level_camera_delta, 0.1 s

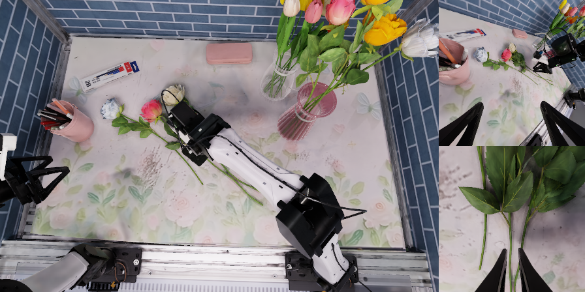R -54 703 182, -14 98 12, 62 0 79, 19. L -386 552 102, 61 54 57, 79 -49 -37, 92. Camera 747, 1 96 26, 100 -1 0

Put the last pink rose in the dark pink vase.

R498520498500500499499 L500500500
